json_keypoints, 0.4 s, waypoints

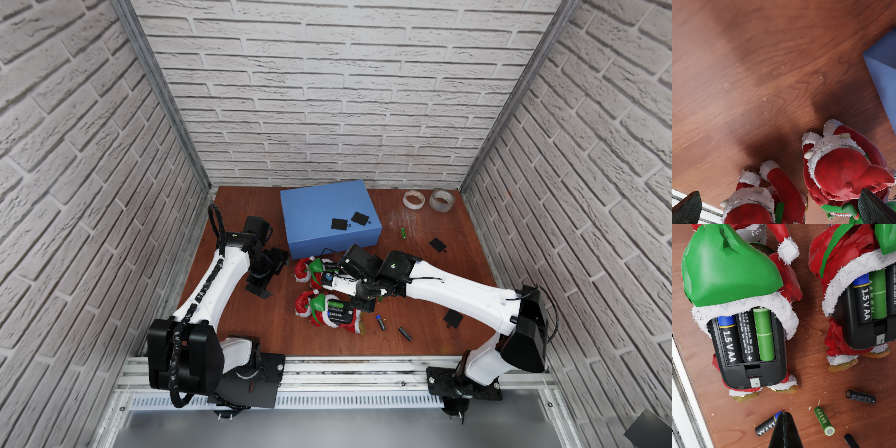R 173 24 158, 16 26 -95, 98 -15 12, 0. L 221 253 132, 16 -26 -95, 90 -36 24, 94. Camera -135 83 886, 61 1 -79, 7 -100 4
{"right": {"points": [153.5, -7.7, 271.9, 163.1, 25.6, 156.6, 182.7, 22.6, 159.1]}, "left": {"points": [202.3, 284.1, 246.3, 272.2, 233.1, 145.6, 169.7, 273.4, 118.0]}}

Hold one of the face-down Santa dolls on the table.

{"right": {"points": [141.6, 20.4, 252.7, 140.2, 45.6, 134.9, 160.4, 44.5, 136.2]}, "left": {"points": [179.9, 284.7, 253.3, 237.8, 221.1, 152.2, 126.1, 238.5, 141.0]}}
